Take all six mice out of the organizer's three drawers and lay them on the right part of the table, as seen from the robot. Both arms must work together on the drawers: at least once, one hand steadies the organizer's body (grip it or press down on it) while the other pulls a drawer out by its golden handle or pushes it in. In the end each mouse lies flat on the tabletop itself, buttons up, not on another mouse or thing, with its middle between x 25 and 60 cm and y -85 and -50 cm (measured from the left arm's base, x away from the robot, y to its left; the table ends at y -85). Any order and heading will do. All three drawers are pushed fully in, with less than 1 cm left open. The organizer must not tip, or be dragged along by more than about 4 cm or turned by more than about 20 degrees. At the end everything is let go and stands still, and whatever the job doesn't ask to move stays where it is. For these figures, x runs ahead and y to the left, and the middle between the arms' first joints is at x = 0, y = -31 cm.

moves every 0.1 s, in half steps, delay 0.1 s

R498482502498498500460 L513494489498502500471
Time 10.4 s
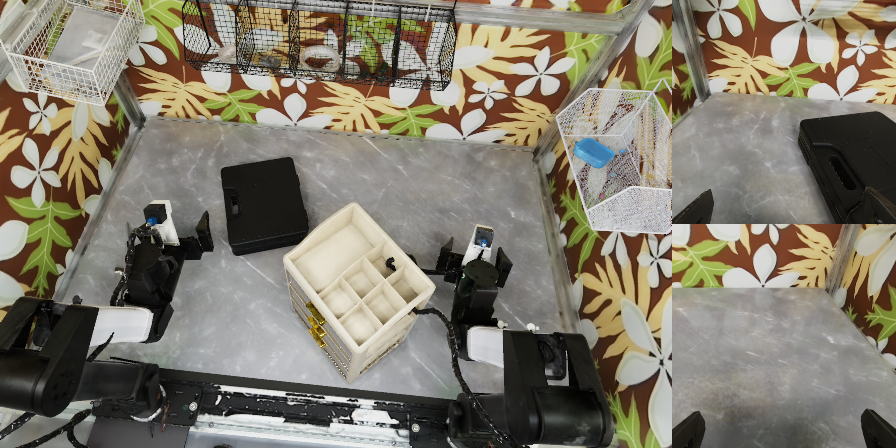C559 R580698357532529590595490470095 L424690369503514599600493498096

R496464502496496502460 L526490476496506502471
R491432507494492505470 L539482460496508502484
R487412509494490505489 L544482452492510505500
R486426505486490505494 L538496454488506505500
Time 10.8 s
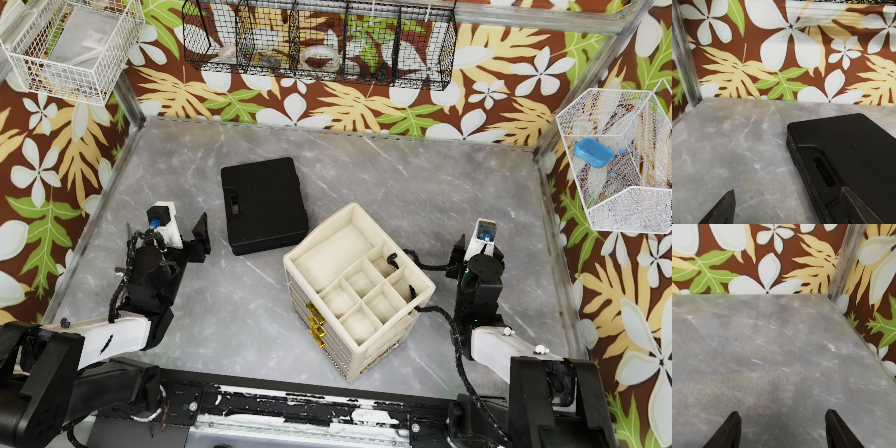C559 R579690358529528591596491473048 L429686365508512599600493493068

R482446498478488506500 L538506450483506508500
R479460494472488506500 L542514448479506510500
R477452492472486506500 L543508444479506510500
R483468491478490506500 L525508464485502507500
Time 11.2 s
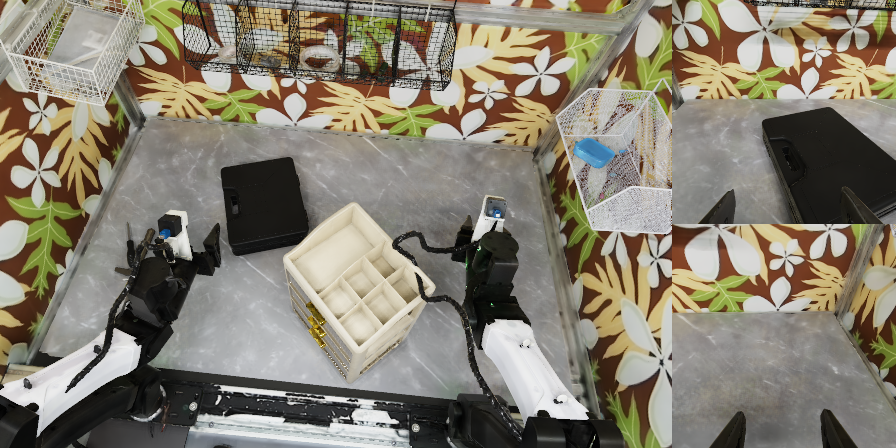C559 R576676360523532592597492478045 L438682357516515598599495484067

R477464490480488506500 L523500466485500507500
R469462489480484506500 L529494459487502509500
R463438491480482506500 L545480446489508507500
R471444493488486505500 L525476462494502505500
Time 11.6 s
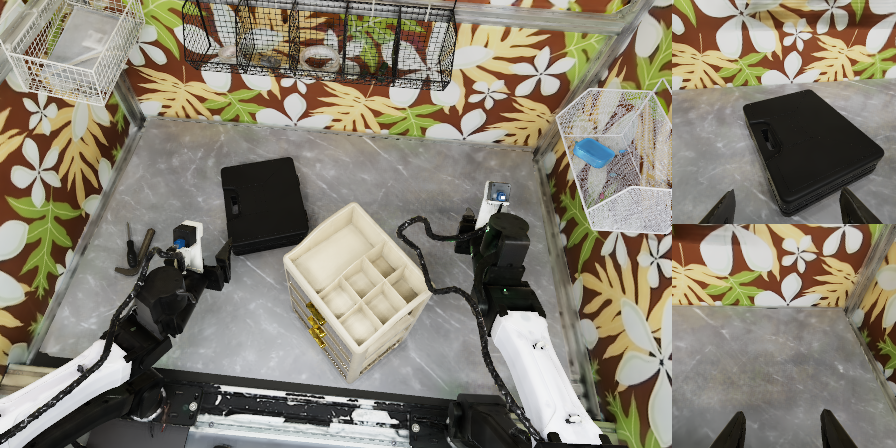C559 R573668360517540590599493485045 L446683349522522595597498478067

R463448489488484503500 L519482464493500507500
R454458484484480503500 L523488460489500509500
R444442485482476504500 L537480446491506507500
R459452490488482503500 L519478464494502505500
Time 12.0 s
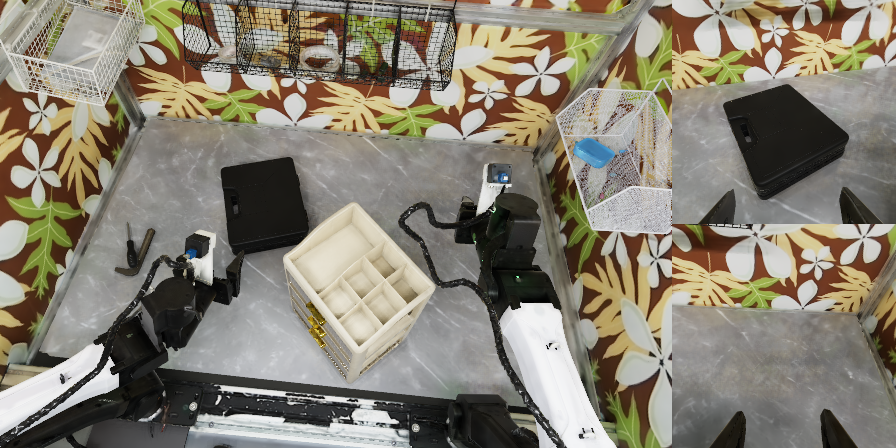C559 R568658359508544589600495493045 L453680342528526592596500471067

R455466486486480501500 L513480463494500503500
R444480479480476502500 L518482454492504505500
R432466480480472502500 L535474441492512505500
R428458476482470502500 L537472437494514505500
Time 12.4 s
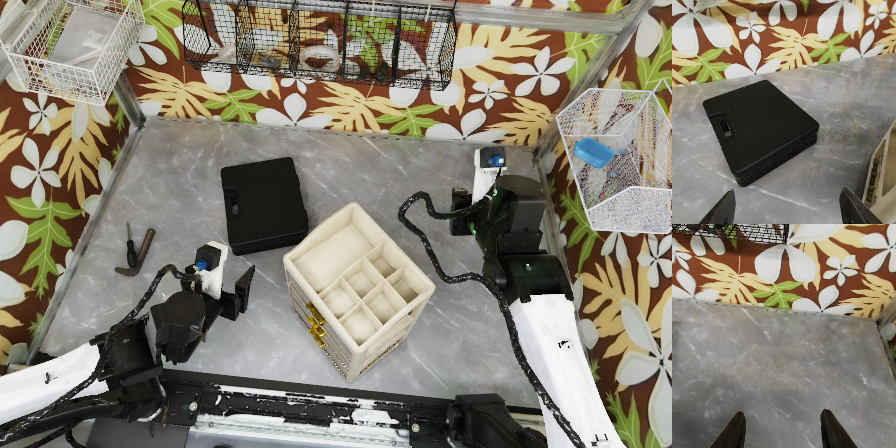C559 R560650358498548587600497504045 L460677333536529589593501463067

R429468470482468500500 L533480439494514505500
R431484466478468498500 L533486437495516507500
R432494462478468496500 L535484437496518504500
R432496460478468496500 L537480437496522502500
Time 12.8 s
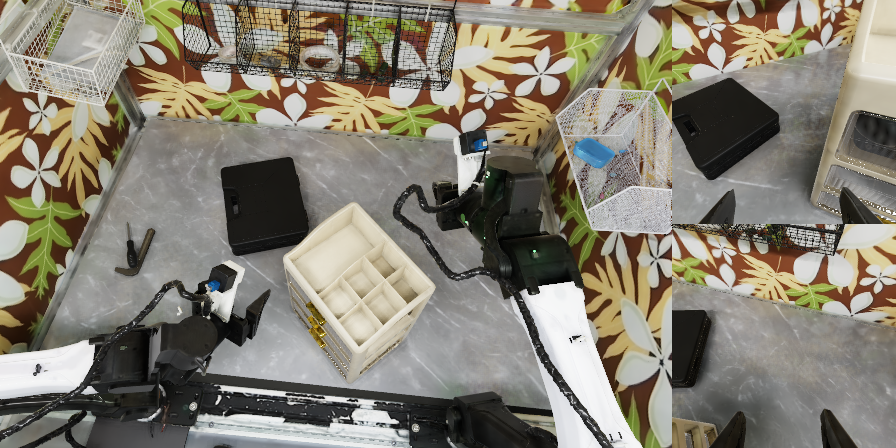C559 R548642355484554583598498520045 L468675321548533581586501449067

R436498458480470496500 L535480443498520502500
R436500458480468496500 L535480443498522500500
R436504456479468494500 L541478440500524500500
R442506457479470494500 L537478444500524498500
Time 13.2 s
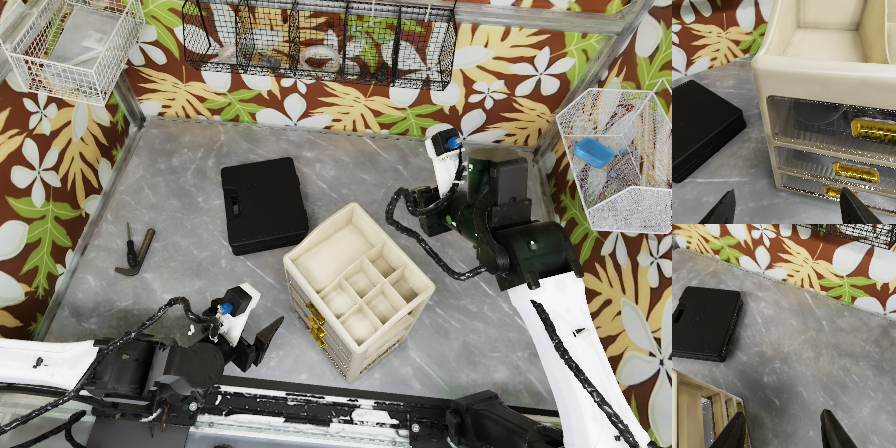C559 R538641350472561574593499536045 L476673310560535572576501435067

R444508455481470492500 L536476451500522498500
R450510456481472492500 L532476457500518496500
R454510460483474491500 L533474461498518496500
R465508467487478493500 L527476467497516494500
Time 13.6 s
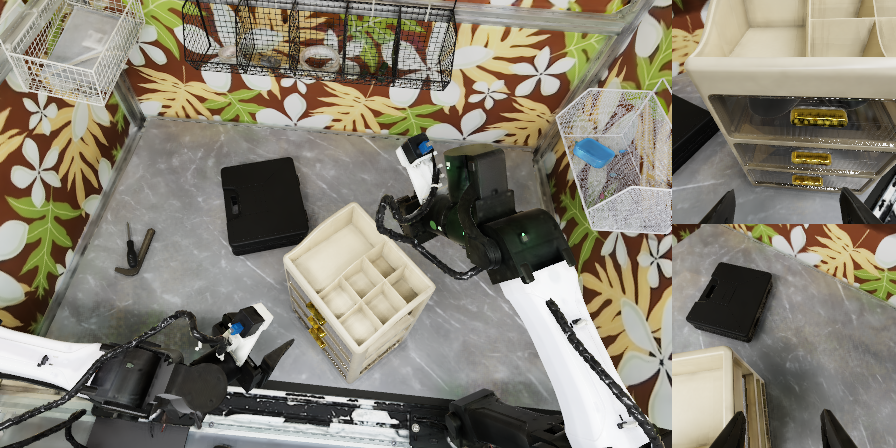C559 R529642344464568564587500549045 L481673301568537564568503426067

R471508470489482493500 L518476480497510492500
R476506474492484495500 L513476487499506492500
R478502478493486495500 L509478493499502494500
R480502482494488497500 L508478495499502494500
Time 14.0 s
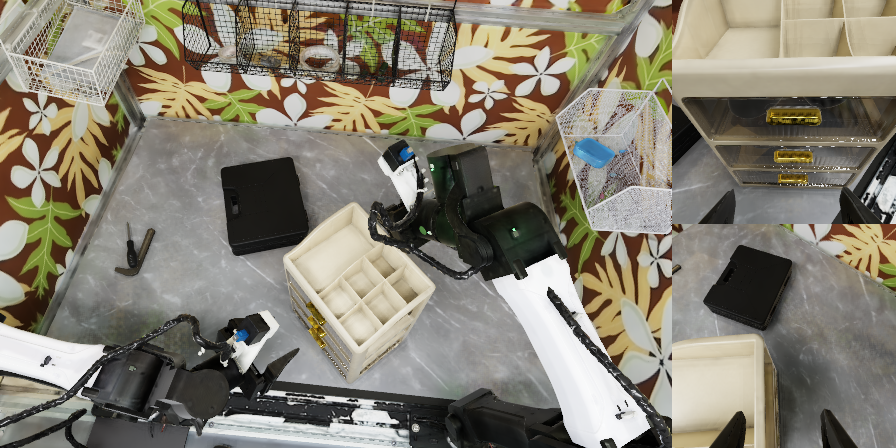C559 R524643340461572557582500557045 L483673299571537560564502423067

R482502483494488497500 L506478497
R482500483494490497500 L506476497499502494500
R482500483496490496500 L504480498
R487500485496490498500 L504488498
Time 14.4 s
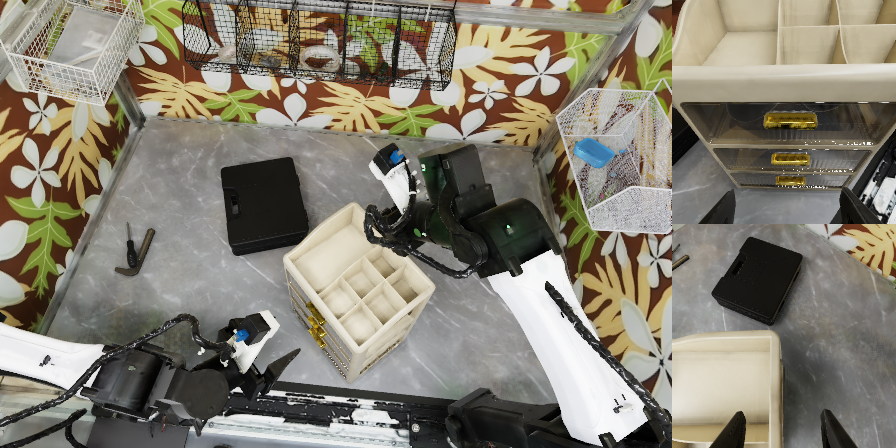C559 R521644338459574553580500561045 L484671298572536560564501423067

R493500489498494498500 L502496498
R497498492
R497498494
R497496494
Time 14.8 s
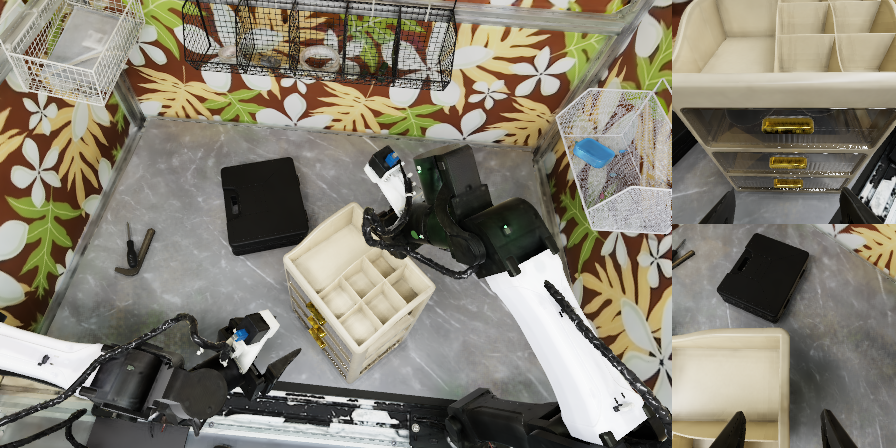C559 R520644337459575552578501562045 L484670298572536559563500423067

R498496496
R498496496
hold
hold
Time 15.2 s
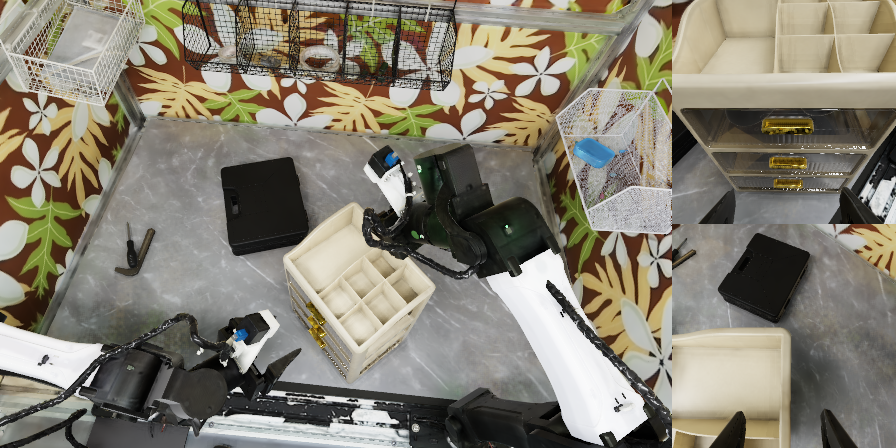C559 R520643337458575551578500563045 L484670298572536559563500423067

hold
hold
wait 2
R493514511 L513502513
R488528521500502500500 L528504524500502500500
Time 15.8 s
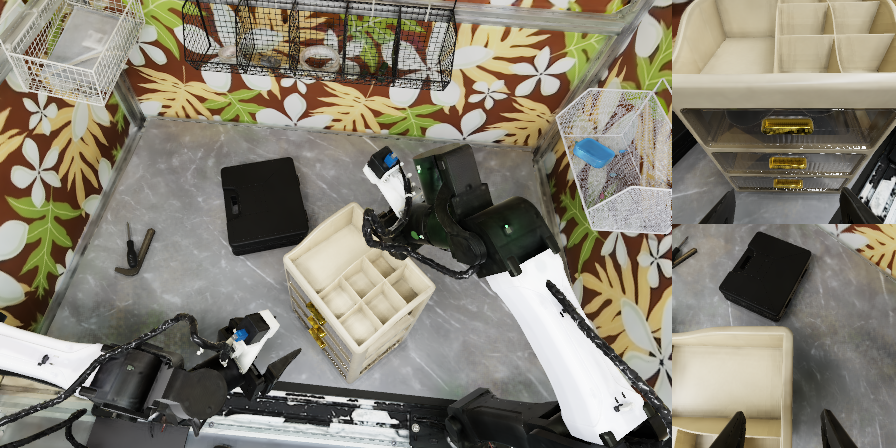C559 R520644336458575551578501563045 L485670298573536559563500422067

R482538528 L539504531
R483544532500504500500 L541504529
R485536531502506500500 L538502521502508498500
R490524527504506502500 L529496513502508496500
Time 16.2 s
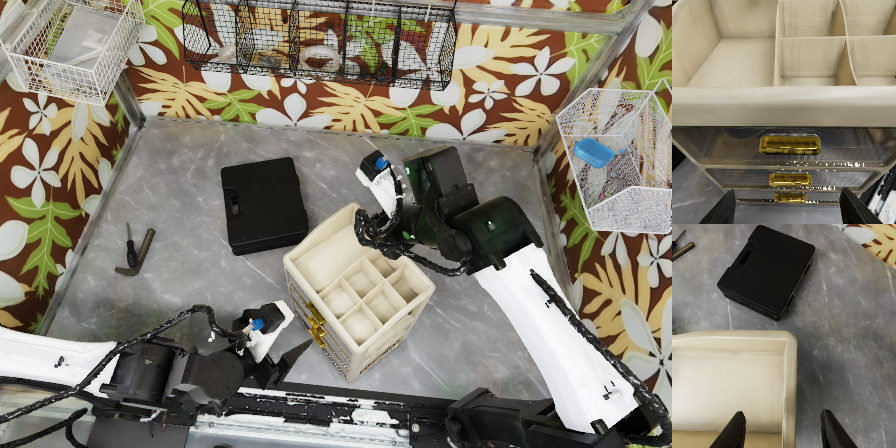C559 R518649339458577549577501564045 L489672302571537559563502423067

R492518525504506502500 L523492512500506496500
R494518523504508502500 L521496510
R496520520502508502500 L519500512
R496524518502506502500 L517500515
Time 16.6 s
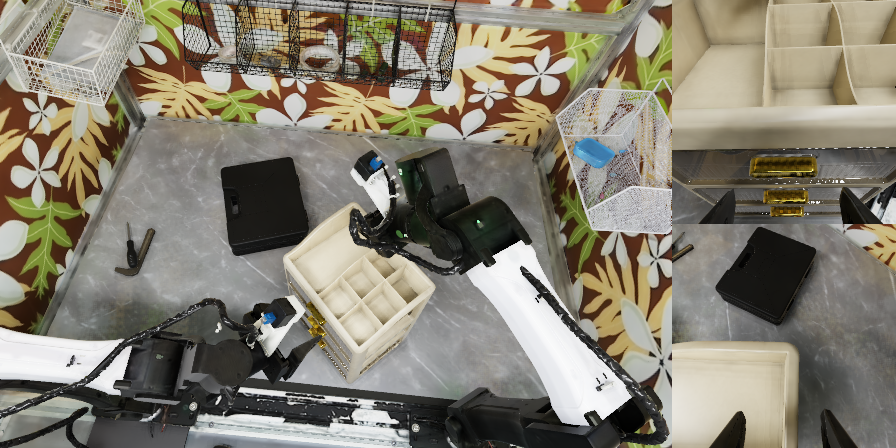C559 R516651341458576550577501564045 L493672304573537557561501421067

R496522520502506500500 L517498515
R496522520502506500500 L515498515
R497516516502506500500 L511496511
R501514512500506500500 L507496507
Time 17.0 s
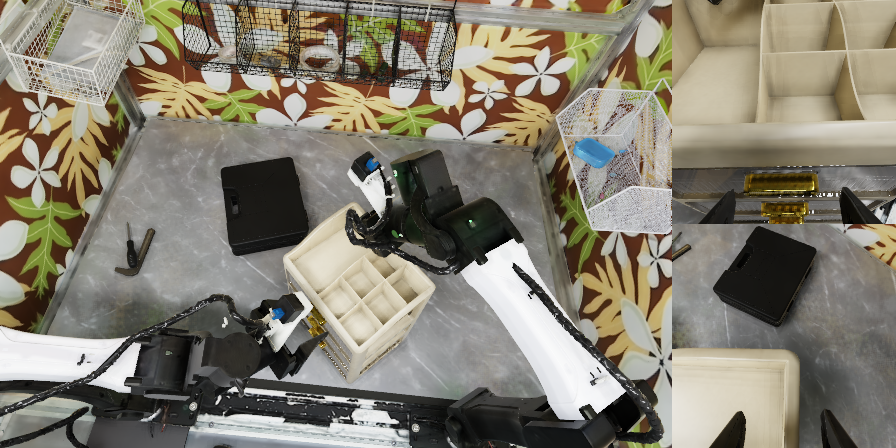C559 R515653342458576550577501564045 L495672306573537557561501421067

R503510510500506500500 L503496506
R503510510500506500500 L503498506
R503510510500506500500 L501498506
R503508510500506500500 L501498506
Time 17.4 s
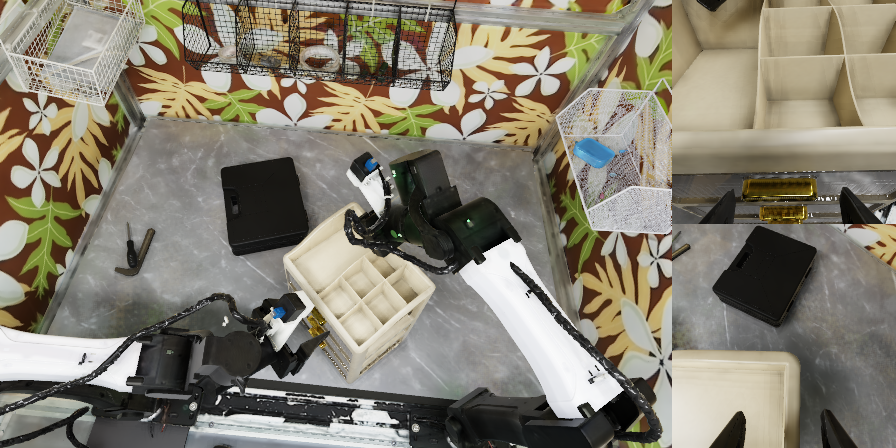C559 R515653342458576550577501564045 L496672306574537557561501420067

R503508508 L501500506
R503508506
R502504504
hold
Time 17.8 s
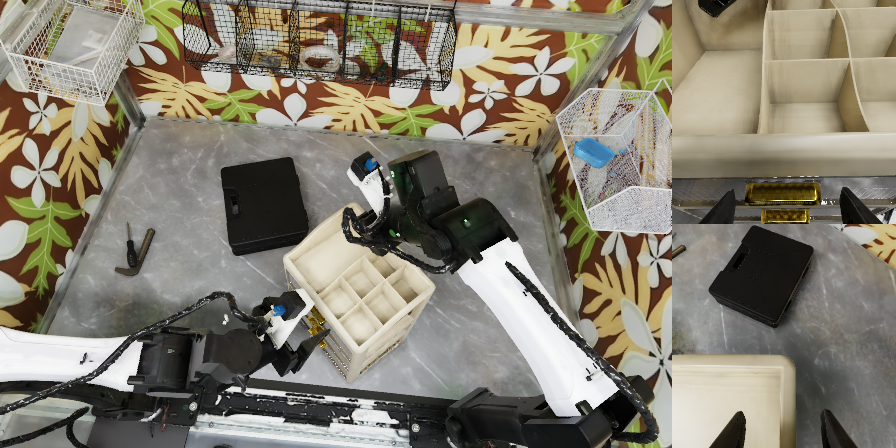C559 R515655343459576551578501562045 L496671307574537557561501421067

hold
hold
R500500500500500500461 L500500500500500500475
R500500500500500500461 L500502500500500500475
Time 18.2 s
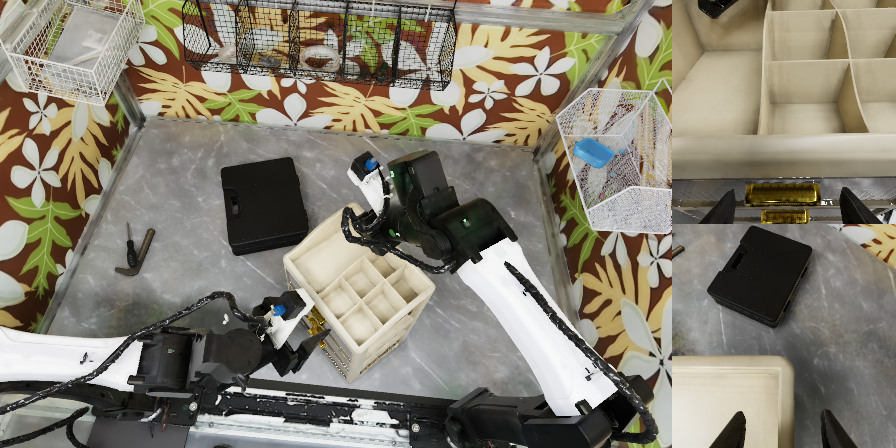C559 R515655343459576551579501562034 L496671307574537557561500421062

R500500500500500500483 L500502500500500500487
L500500498500500500495
L500502498500500500495
L500502498500500500495
L500502498500500500505
hold
L483502487
L468502475
L446504463
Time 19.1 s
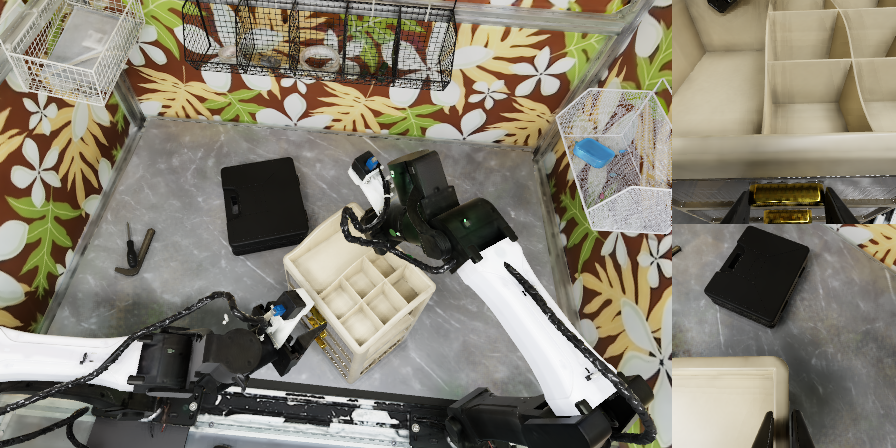C559 R516655344460576552579500561009 L495671306573536557561501421048

L434504454
L429504452
L430504454
L434504458
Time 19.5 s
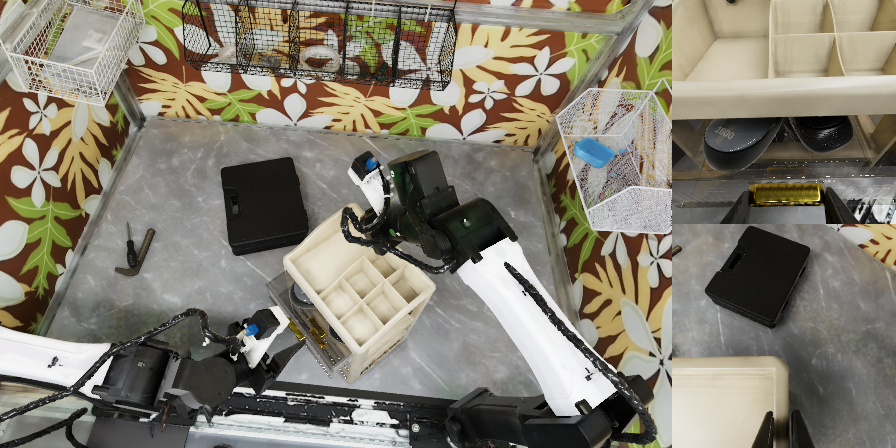C559 R515655344460576552579500561009 L486671299573536557561501421048

L443504465
L458504478
L464502483
L469500485
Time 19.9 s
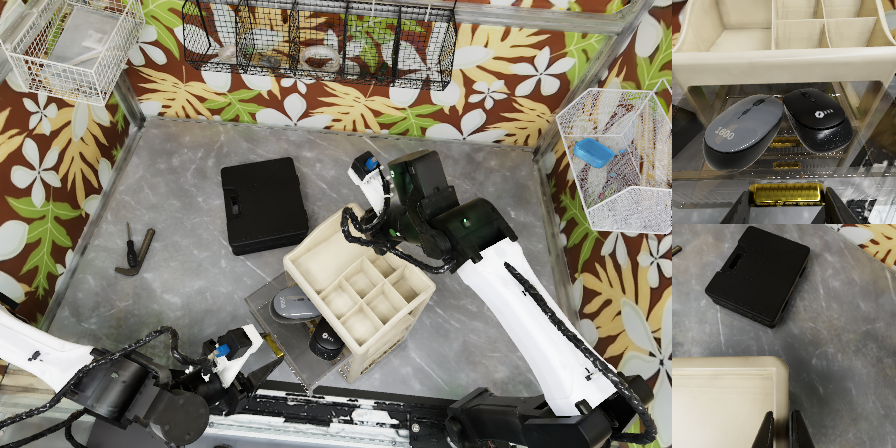C559 R515655344460576552579500561009 L479671293574535558561500421048

L469500485
L473500486
L479500494
L481500494
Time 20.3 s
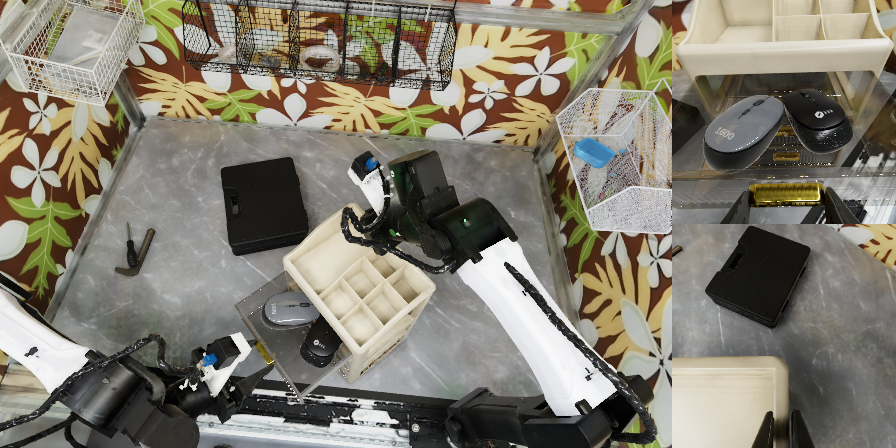C559 R515655344460576552579500562009 L475671290574535558561500421048

L481500494
L477500492
L477500492
L482500496
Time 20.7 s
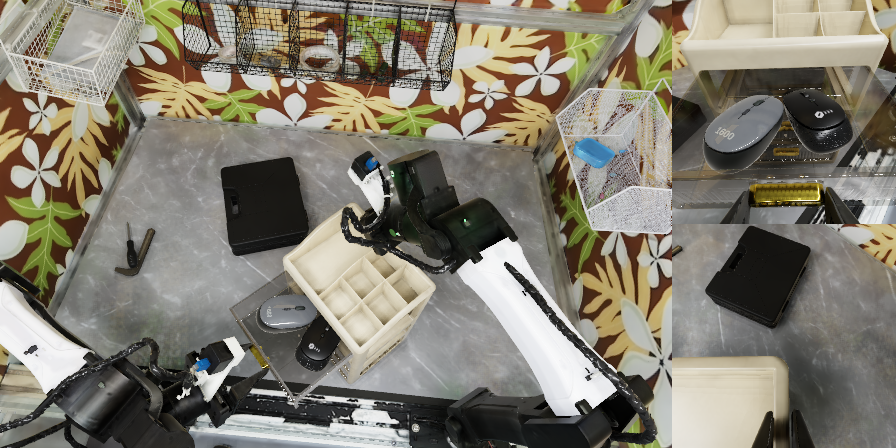C559 R515655344460576551579500562009 L473671289574535558561500421048

L488500499
L490500503
L492500503
L492500503
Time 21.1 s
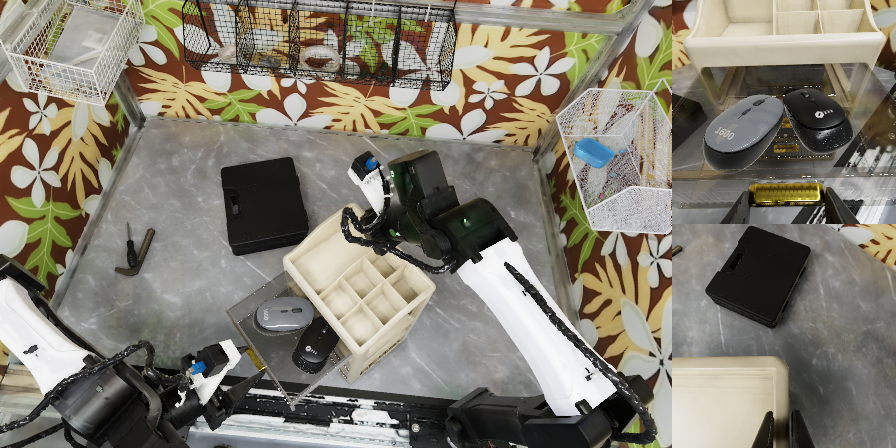C559 R515655344460576551579500562009 L472671288574535558561500421048

L492500503
L494500505
L494500505
L496500504
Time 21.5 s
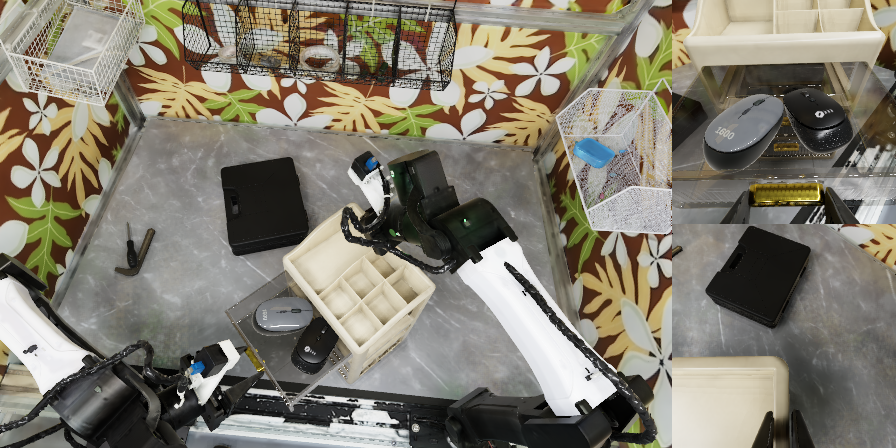C559 R515655344460576551579500561009 L472671288574535557561500421048

L496500504
L496500504
L498500504
L498500504
